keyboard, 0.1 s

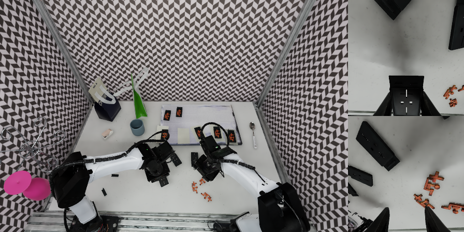R 107 809 326, -30 95 13, 69 31 -66, 46. L -73 820 310, 17 98 3, 91 -17 38, 38. Camera 881, -1 77 64, 100 2 0

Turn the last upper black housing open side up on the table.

R> d3 f3 s1 k1 e1 l2 x1 L> f6 j1 x4
